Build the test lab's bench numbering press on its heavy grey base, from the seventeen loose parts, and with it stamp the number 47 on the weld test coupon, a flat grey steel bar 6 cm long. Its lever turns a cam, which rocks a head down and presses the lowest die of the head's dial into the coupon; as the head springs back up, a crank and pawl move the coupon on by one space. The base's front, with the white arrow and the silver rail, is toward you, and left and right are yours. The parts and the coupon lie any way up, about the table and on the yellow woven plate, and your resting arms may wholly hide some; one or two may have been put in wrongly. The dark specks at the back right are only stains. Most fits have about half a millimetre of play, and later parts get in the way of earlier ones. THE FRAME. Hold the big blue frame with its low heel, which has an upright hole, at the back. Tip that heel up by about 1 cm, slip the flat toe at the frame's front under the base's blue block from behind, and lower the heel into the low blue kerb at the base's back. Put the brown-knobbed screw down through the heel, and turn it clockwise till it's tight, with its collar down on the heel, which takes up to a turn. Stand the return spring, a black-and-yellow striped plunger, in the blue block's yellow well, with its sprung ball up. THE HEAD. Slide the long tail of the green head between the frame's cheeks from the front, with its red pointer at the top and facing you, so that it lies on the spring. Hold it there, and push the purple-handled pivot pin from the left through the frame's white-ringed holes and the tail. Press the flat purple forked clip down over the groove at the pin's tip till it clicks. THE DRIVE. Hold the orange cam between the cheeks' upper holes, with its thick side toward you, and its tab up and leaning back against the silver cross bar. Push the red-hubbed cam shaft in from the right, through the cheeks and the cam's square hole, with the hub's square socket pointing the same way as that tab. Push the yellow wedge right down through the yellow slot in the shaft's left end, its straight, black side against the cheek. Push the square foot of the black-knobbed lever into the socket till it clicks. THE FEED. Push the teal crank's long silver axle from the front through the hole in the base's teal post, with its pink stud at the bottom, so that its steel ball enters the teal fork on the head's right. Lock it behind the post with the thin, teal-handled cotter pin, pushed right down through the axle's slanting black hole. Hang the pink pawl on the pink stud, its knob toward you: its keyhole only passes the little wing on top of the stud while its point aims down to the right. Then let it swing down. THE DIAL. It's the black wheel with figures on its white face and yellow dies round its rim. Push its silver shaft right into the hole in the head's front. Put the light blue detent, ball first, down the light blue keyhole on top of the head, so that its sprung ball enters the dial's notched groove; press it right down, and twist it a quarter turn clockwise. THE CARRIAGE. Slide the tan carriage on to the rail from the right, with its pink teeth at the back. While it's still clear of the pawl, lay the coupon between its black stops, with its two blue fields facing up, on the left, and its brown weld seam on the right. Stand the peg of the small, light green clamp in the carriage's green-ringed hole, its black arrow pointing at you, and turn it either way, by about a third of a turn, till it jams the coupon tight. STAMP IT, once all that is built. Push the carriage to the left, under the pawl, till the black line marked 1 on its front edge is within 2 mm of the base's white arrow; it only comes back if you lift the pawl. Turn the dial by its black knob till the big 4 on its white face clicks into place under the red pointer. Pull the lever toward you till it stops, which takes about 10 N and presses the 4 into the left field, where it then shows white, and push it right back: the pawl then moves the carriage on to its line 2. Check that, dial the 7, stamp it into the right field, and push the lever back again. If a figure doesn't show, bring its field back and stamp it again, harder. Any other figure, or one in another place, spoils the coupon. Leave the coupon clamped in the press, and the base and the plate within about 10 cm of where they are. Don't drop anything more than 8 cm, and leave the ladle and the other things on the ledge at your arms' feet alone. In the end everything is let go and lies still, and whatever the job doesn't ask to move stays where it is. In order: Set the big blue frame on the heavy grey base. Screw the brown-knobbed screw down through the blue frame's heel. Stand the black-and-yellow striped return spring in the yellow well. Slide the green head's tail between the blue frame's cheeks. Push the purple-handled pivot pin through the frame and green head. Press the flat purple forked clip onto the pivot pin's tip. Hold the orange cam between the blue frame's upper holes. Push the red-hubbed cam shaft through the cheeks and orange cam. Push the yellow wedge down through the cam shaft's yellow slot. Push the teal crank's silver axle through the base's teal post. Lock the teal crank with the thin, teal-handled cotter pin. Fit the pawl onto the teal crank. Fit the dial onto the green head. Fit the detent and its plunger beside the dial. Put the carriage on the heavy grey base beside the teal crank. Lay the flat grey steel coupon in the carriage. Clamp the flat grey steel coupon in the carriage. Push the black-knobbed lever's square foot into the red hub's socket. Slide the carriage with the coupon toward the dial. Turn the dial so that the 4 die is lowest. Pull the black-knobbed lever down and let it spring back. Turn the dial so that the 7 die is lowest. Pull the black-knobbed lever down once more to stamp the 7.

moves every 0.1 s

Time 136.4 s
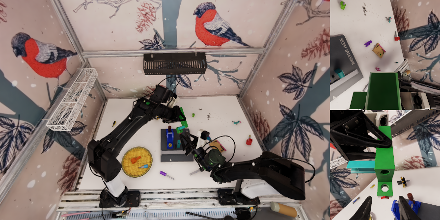C550 R521664346443488581570544556035 L522650356576564513564429472018

R502499499
hold
hold
hold
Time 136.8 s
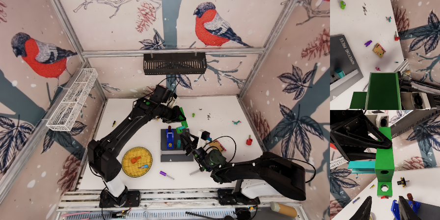C550 R521664345443487581570544556035 L522650356576564513564429472018

hold
R498494495501498497518 L489496503506503501490
R495489491502496495518 L478491506512505502490
R493486487503494492511 L468487507519508502490
